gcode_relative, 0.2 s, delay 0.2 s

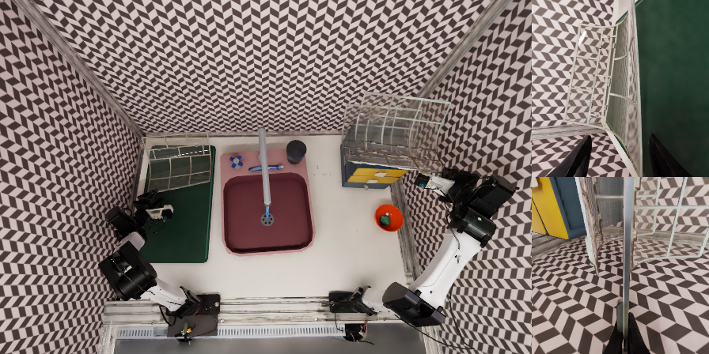R 386 -526 365, 82 -17 -54, 54 -9 84, 1. L 410 464 77, 87 -34 -36, -43 -14 -89, 51. Camera 89 27 1150, 35 0 -94, -1 -100 0

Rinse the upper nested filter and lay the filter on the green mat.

T1 G91 G1 X-18.3 Y18.5 Z2.9 A0.1 B0.7 C-1.1 S0.0
T2 G91 G1 X-12.1 Y-18.7 Z15.4 A-0.6 B1.2 C1.1 S51.2
